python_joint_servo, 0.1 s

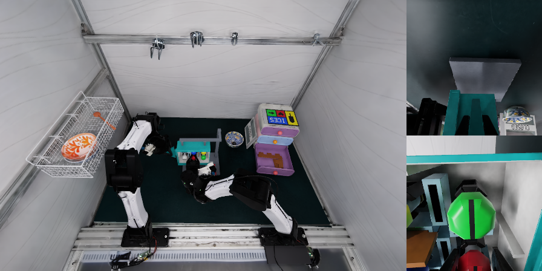R joints 66 131 73 47 66 101, 348 102 124, 100 -1 -8, -8 3 -100, 35. L joints -3 111 97 -77 25 -92, 360 224 145, -3 -42 -91, 100 1 -3, 10. Camera -125 64 865, 64 -2 -76, -1 -100 1
right.servo_j([1.159, 2.285, 1.281, 0.818, 1.159, 1.766])
right.gripper.move(0.035)
left.servo_j([-0.045, 1.929, 1.692, -1.343, 0.428, -1.613])
left.gripper.move(0.010)

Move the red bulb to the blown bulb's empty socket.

right.servo_j([1.199, 2.295, 1.229, 0.978, 1.198, 1.691])
right.gripper.move(0.038)
left.servo_j([-0.044, 1.936, 1.702, -1.337, 0.427, -1.593])
left.gripper.move(0.000)
